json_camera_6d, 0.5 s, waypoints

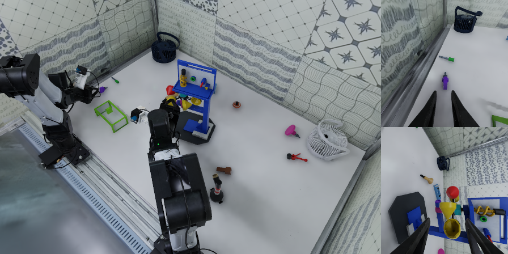R -71 -62 898, 8 -62 78, 24 -75 -62, 59. L -430 -167 1156, 39 -32 86, 90 33 -28, 25. Camera 856, 0 -62 -79
{"right": {"position": [-0.071, -0.062, 0.898], "rotation": [-0.967, -0.239, -0.091, 0.243, -0.746, -0.620], "gripper": 0.059}, "left": {"position": [-0.430, -0.167, 1.156], "rotation": [0.193, -0.887, -0.420, 0.900, 0.331, -0.284], "gripper": 0.025}}

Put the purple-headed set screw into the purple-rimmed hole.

{"right": {"position": [-0.072, -0.062, 0.898], "rotation": [-0.967, -0.238, -0.090, 0.241, -0.746, -0.620], "gripper": 0.060}, "left": {"position": [-0.427, -0.170, 1.162], "rotation": [0.200, -0.876, -0.439, 0.900, 0.342, -0.271], "gripper": 0.025}}
